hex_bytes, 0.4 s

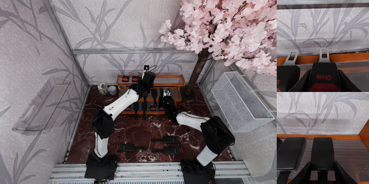R 188 733 554, -1 34 94, 100 -1 1, 46. L 47 600 612, 6 42 90, 100 1 -7, 50. Camera 905, -1 77 63, 100 1 0

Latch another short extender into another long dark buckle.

8CD7CE51A8EB790756FFF8118304F06E082B861E93
